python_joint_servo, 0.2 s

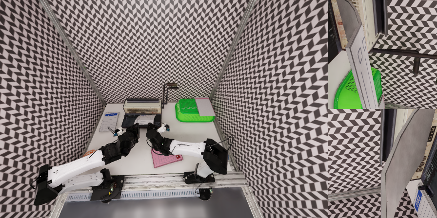R joints 63 86 51 17 44 103, 298 17 232, 93 29 -22, -22 -5 -97, 2. L joints -60 59 44 -7 -45 -106, 265 95 265, 94 -21 -28, 27 -5 96, 30. Camera -126 -61 883, 65 -3 -76, -5 -100 0
right.servo_j([1.096, 1.499, 0.893, 0.305, 0.769, 1.804])
right.gripper.move(0.002)
left.servo_j([-1.043, 1.033, 0.764, -0.119, -0.784, -1.855])
left.gripper.move(0.030)

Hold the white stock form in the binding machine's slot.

right.servo_j([1.115, 1.540, 0.912, 0.291, 0.794, 1.896])
right.gripper.move(0.000)
left.servo_j([-1.046, 1.030, 0.769, -0.105, -0.805, -1.858])
